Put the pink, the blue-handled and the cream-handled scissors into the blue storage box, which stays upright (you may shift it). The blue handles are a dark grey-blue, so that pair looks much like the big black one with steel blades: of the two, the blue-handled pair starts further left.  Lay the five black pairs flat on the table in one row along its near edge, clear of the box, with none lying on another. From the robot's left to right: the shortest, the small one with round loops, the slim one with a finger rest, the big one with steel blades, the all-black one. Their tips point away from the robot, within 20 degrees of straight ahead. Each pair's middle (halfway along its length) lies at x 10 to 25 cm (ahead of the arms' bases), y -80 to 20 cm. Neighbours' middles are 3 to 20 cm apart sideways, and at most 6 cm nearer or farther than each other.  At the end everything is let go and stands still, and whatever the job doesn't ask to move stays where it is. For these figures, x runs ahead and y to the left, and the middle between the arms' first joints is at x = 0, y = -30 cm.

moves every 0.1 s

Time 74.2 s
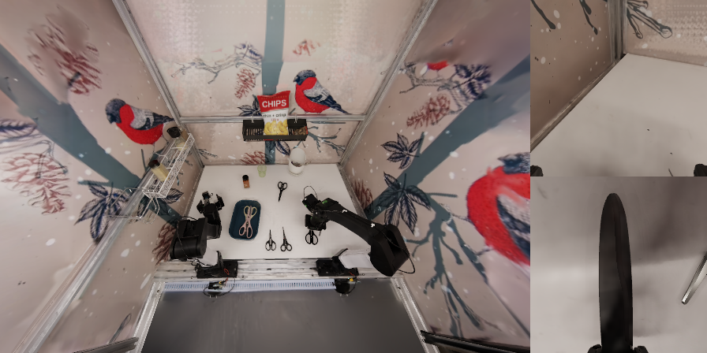C551 R564712322499600501599501487017 L412698366455520587589502546087

R517540482498481498490
R506537494500488499490
R499528505502494501490
R498525507502497501490
R500518504
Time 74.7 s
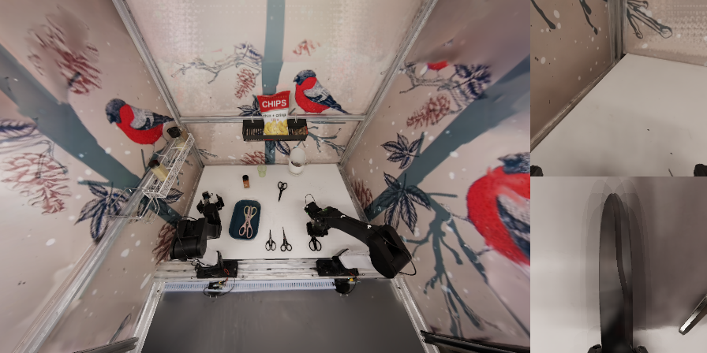C551 R567722319499600500600501500017 L412698366455520587589502546087

R501513502
R501509500
R502509498
R503509497
R503509496
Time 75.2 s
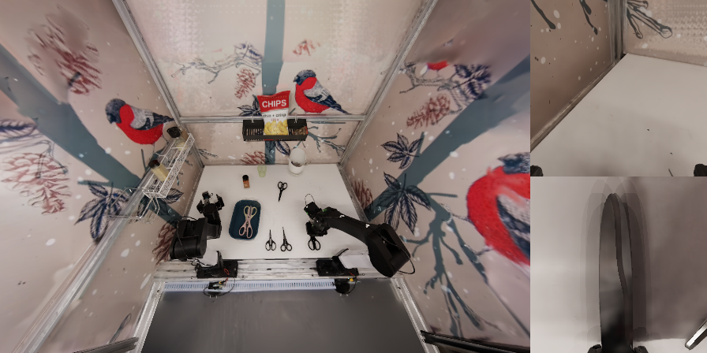C551 R566724320499600501600501500017 L412698366455520587589502546087

R503507496
R502504498
hold
hold
hold
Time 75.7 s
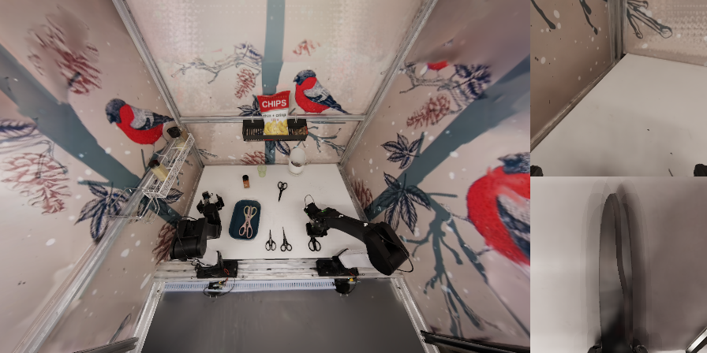C551 R567725319499600500600501500017 L412698366455520587589502546087

hold
hold
R501500500500500500518
R501500500500500500518
R500500500500500500515
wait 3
R500489500
R500478500
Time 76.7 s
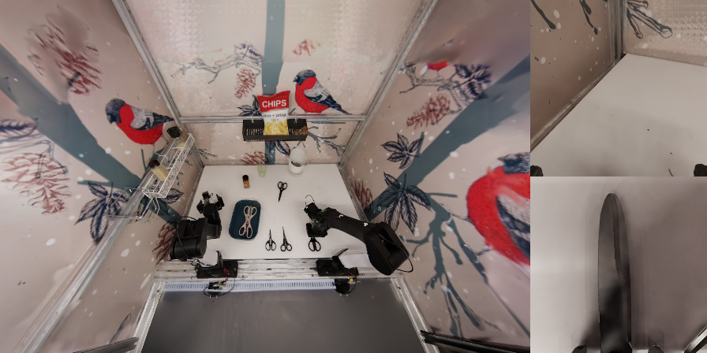C551 R567725319500600499600500500033 L412698366455520587589502546087

R503459505499502500500
R506442511499504502500
R522450526493512503500
R537466534487519504500
R546485538480522505500
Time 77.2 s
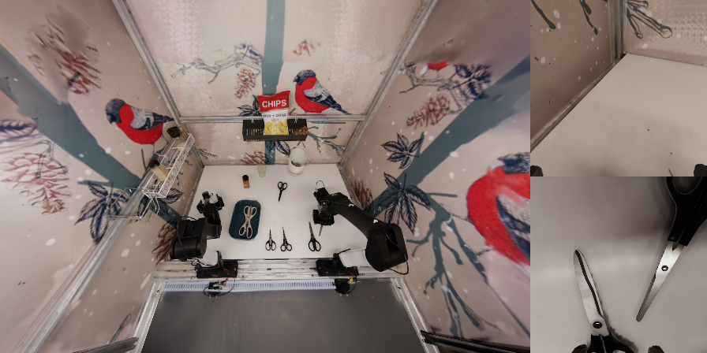C551 R574709330498600498599502485033 L412698366455520587589502546087

R543493540478521506500
R532500534482517507510
R523506527485515506510
R509513507489509505505
R498516496493504505500
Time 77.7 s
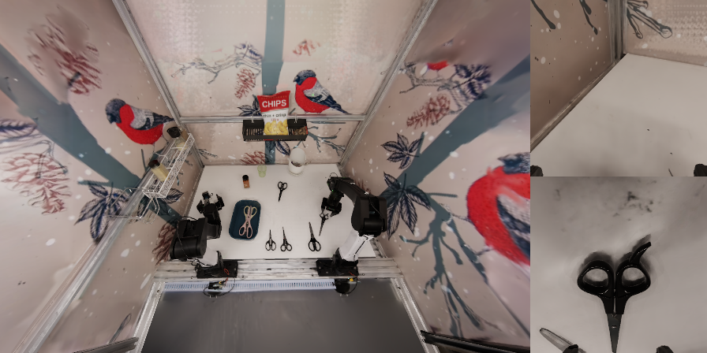C551 R590713346492597477591498459043 L412698366455520587589502546087

R493509493497501504500
R493504495499501503500
R494500500
R495499500
R495498499
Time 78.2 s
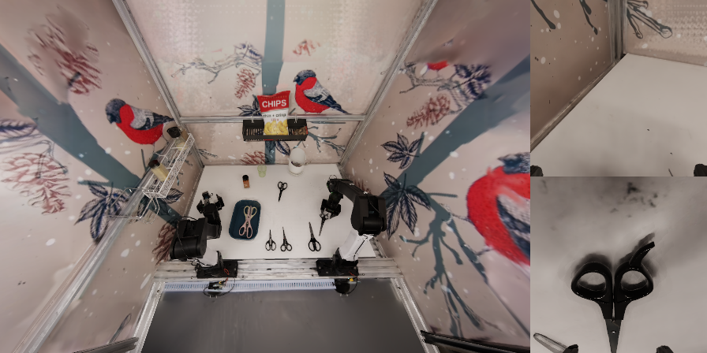C551 R590715345491597476591499459043 L412698366455520587589502546087

R495498499499501503500
R495498499
R496498498
R498499498
R499499498
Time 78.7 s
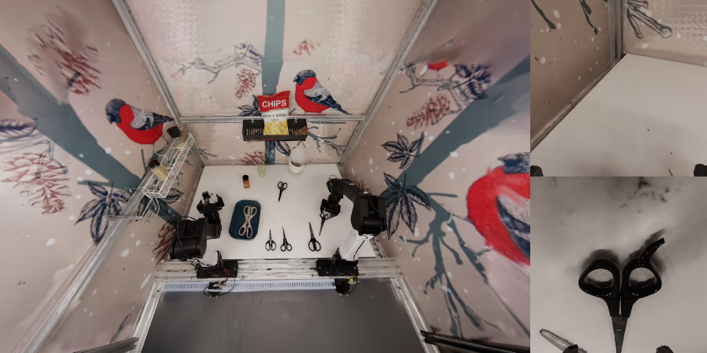C551 R589715345488596476591501458043 L412698366455520587589502546087

hold
hold
hold
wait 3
R501506500
R501511498
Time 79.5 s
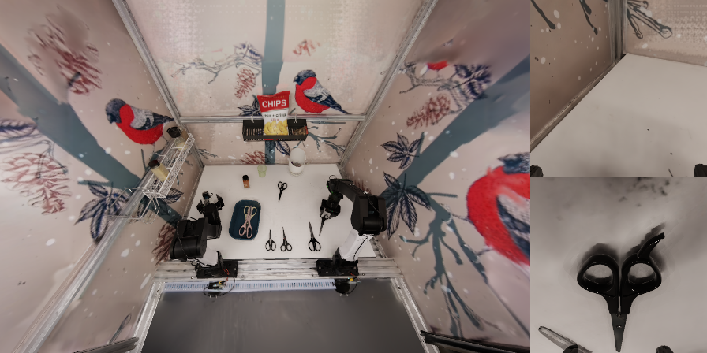C551 R588715344488596475591501458043 L412698366455520587589502546087

R500517496
R500522495
R500522497
R499522500
R499520501
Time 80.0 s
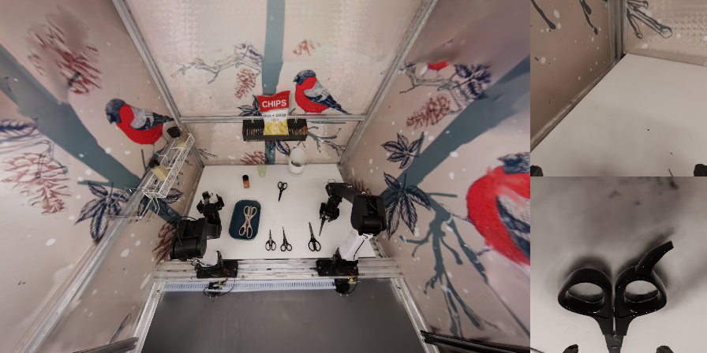C551 R588720341488596474591500458043 L412698366455520587589502546087

R499519500
R499514501
R500510501
R500507502
R500506501
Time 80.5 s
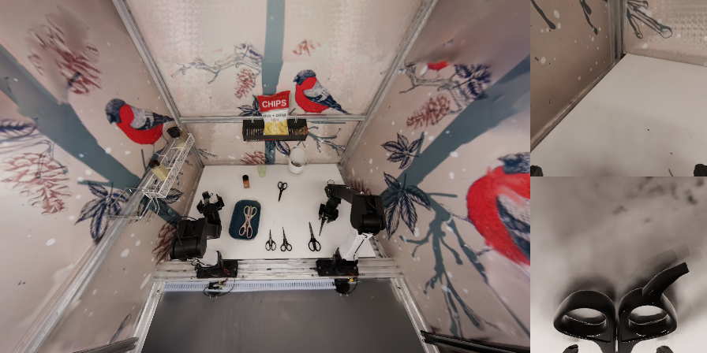C551 R588724341488596476591501458043 L412698366455520587589502546087

R500506500
R500506499
R500505499
R500503499
hold
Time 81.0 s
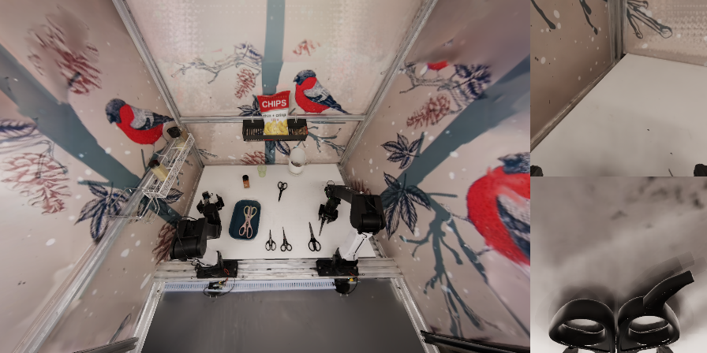C551 R588725341488596475591500458043 L412698366455520587589502546087

hold
R500501500500500500460
R500501500500500500460
R500501500500499499480
R500501500500499499481
R501501500500500499481
R501501500500500499481
R501487501
R501473502
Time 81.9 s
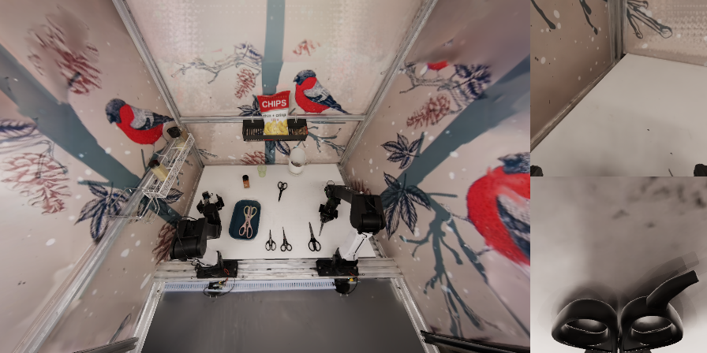C551 R588724341488596475591500458020 L412698366455520587589502546087

R501458503
R502445505
R502454501
R502468496
R501482491
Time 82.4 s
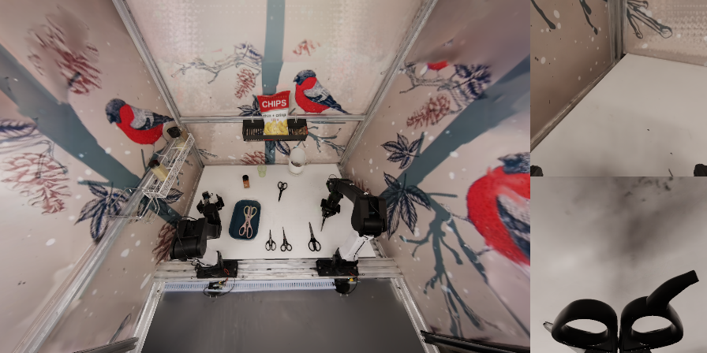C551 R588713344488596476591501458020 L412698366455520587589502546087

R501487493
R502488497
R502488498
R502489500
R502491502
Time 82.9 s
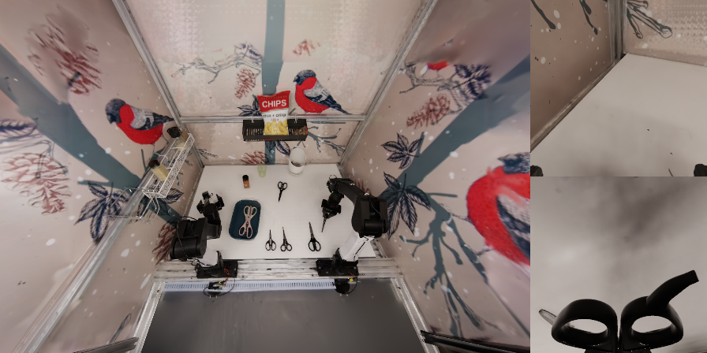C551 R588711342488596474591500458020 L412698366455520587589502546087

R502495502
R501499501
hold
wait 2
R496501497503489502490
R491501494506479505490
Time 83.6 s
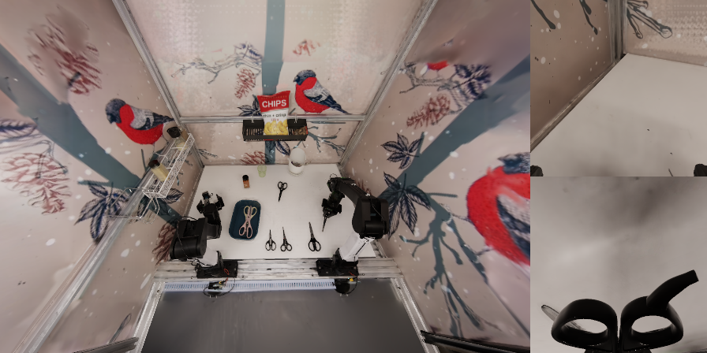C551 R588710342488596476592501461020 L412698366455520587589502546087

R484502487511461508490
R477503482514446510490
R473504481516435510490
R472505483517430510490
R472506484517427508490
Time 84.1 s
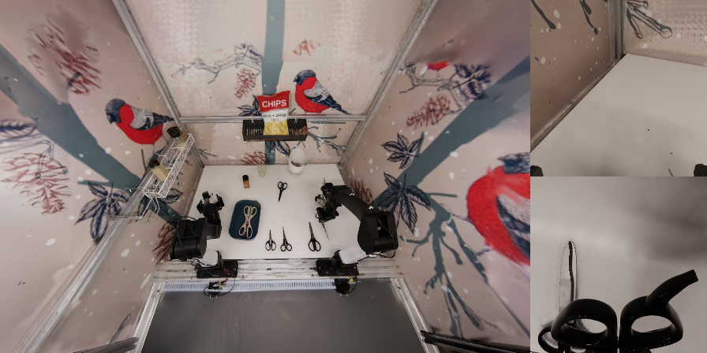C551 R579709332491598485594513530020 L412698366455520587589502546087

R472506484517426507490
R472506484517425505490
R472506485516424503490
R472506485516424500490
R472506484515425498490
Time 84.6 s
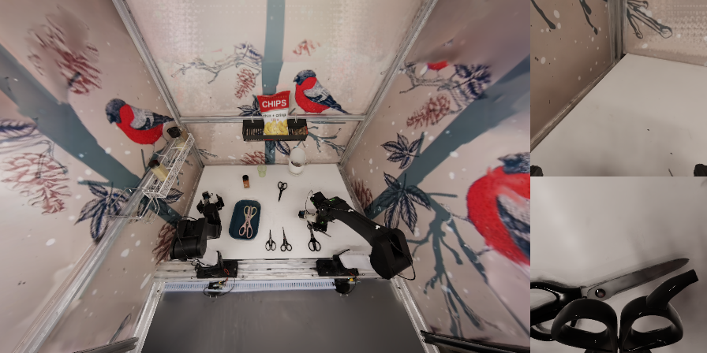C551 R568709323495600498528503596020 L412698366455520587589502546087

R472506484514426496490
R473506484514426494490
R473506484513427491490
R473506484513427489490
R473507484512428487490
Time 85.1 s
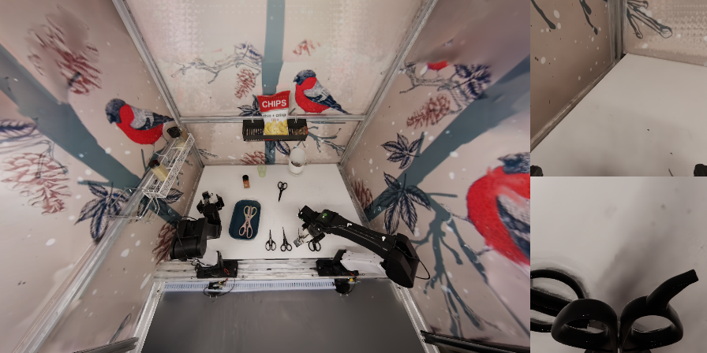C551 R558709315499599510444491582020 L412698366455520587589502546087

R474508485512429485490
R476518489511434484490
R478528492510439483490
R487537501507458486490
R492539507505474492490
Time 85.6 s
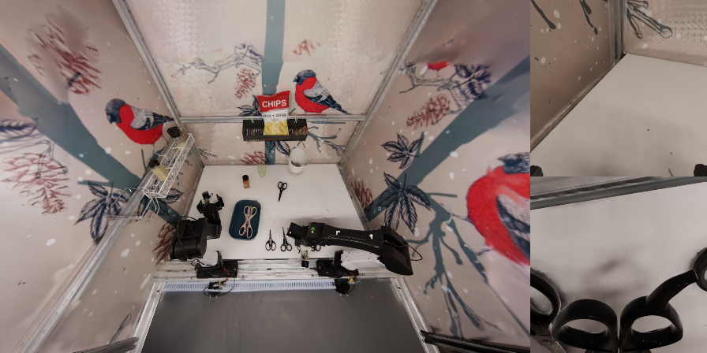C551 R550717309504597522401502510020 L412698366455520587589502546087

R494531511504487498490
R494526511503493500490
R494516508502497501490
R496511505
R498508502
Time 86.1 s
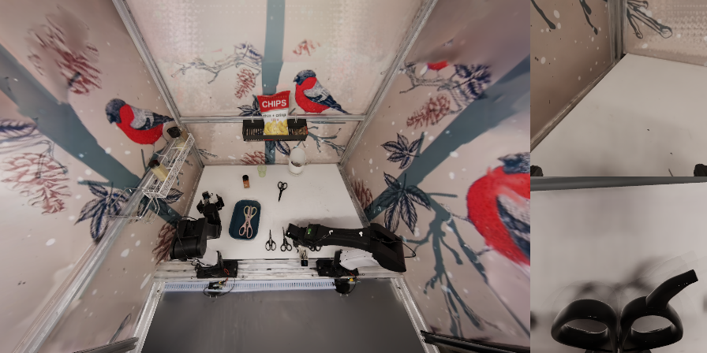C551 R548722312503597526400502502020 L412698366455520587589502546087

R501508500
R502508500
R503508500
R503507499
R502505499
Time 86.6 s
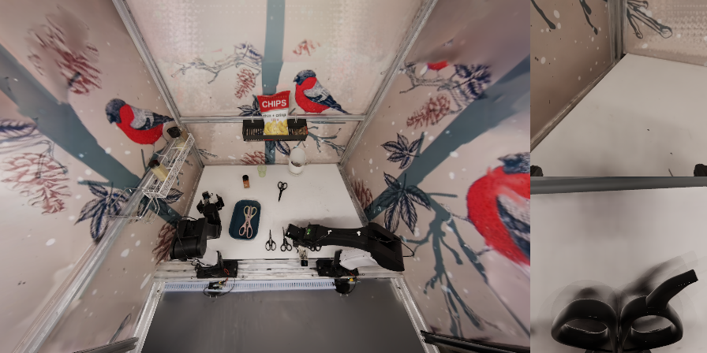C551 R548724312503597525400503502020 L412698366455520587589502546087

R500502500
hold
hold
hold
hold
R501500499499499500518
